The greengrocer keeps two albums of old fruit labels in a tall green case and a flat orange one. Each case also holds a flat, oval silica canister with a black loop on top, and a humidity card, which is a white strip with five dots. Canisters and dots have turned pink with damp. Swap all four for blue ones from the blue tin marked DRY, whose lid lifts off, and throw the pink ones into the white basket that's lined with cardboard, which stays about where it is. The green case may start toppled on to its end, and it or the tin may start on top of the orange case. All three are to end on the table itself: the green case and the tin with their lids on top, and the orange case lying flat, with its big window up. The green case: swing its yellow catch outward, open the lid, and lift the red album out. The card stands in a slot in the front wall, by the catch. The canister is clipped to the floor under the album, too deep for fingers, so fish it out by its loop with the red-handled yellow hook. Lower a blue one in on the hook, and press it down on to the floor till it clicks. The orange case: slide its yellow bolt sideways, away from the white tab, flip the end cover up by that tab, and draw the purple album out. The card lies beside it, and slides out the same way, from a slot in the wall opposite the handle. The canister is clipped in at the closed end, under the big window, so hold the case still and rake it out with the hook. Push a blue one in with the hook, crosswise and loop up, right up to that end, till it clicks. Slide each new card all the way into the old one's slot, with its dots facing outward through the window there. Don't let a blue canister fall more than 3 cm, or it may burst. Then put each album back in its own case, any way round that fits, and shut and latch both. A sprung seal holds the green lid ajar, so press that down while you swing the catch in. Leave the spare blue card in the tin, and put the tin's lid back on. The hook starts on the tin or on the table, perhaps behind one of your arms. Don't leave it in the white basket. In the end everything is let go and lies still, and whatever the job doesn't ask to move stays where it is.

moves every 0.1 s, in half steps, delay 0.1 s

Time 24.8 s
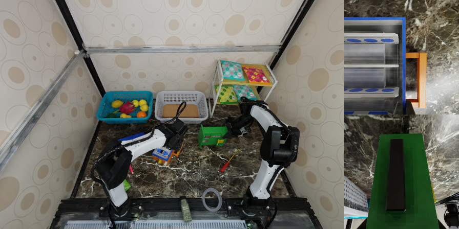C551 R575689368442581497508502400058 L508700354515593534592500461003

R501504498
R499504497
R498492496504494488490 L483504500499510502497
R496482495510488478490 L462504503499522502497
R495472497516484467490 L447504502499532502497
R499462497521484459490 L448498501499540497497
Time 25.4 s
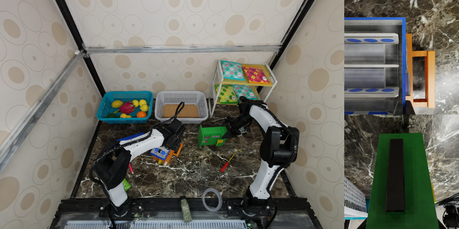C551 R573689368444583496511503401058 L503701355514593533590502457003

R508460503523486453490 L460496499499546494497
R515462506525488449490 L468498497499550494497
R520468509525490447490 L469500496499552494497
R524472512526490445490 L467500494499554494497
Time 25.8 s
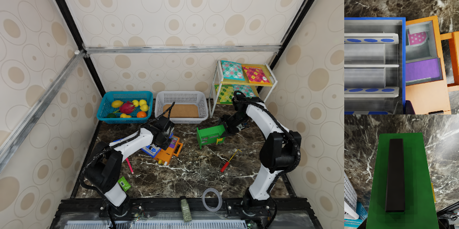C551 R569682366457590500522510403058 L492701357518594530582502443003

R526474515529492444490 L466500493497554493497
R530472520531492444490 L466498493497552493497
R531472526534494443490 L466500489496554495497
R531472529537494440490 L466502482495554494497
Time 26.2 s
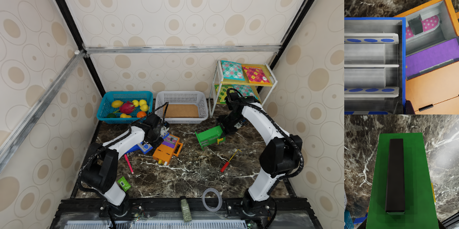C551 R567680363474596504533512406058 L483701359524593527569503428003

R532474534539496440490 L466502482495554494497
R534476538540496438490 L466500482493554493497
R536478542542498439490 L468500483493554493497
R539482546543498437490 L470498487491554492497
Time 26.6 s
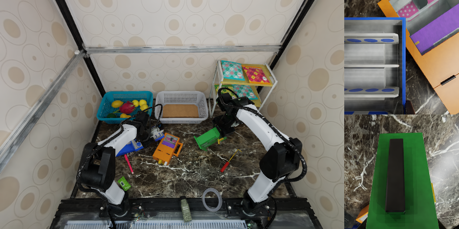C551 R565678361491599511543514411058 L473701359527594521553504415003

R540486547544498436490 L491498492492542490497
R539490549546498434490 L510502490492530487497
R540490552548498434490 L525504485492520487497
R542486556551498433490 L529502486490514486497
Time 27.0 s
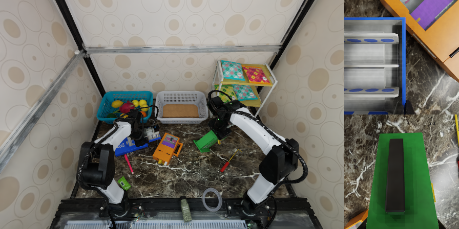C551 R564679360507598518553511416057 L467701359529594517539505408003

R542484558554498433490 L527502489489508488497
R543480561555498431490 L527502489489506488497
R546486563556498429490 L523502492491504489497
R549492566556498427490 L517500493494502491497
